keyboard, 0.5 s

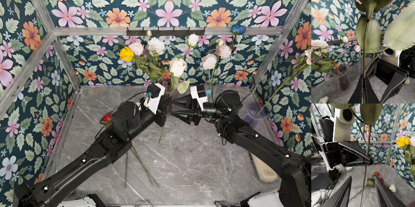R 68 530 414, -100 -6 6, 5 1 100, 50. L 44 490 421, 71 -1 70, 70 1 -71, 4. Camera 886, 0 77 63, 100 0 0

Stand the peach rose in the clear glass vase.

R> a15 r1 w1 x1 L> r1 w1 x4
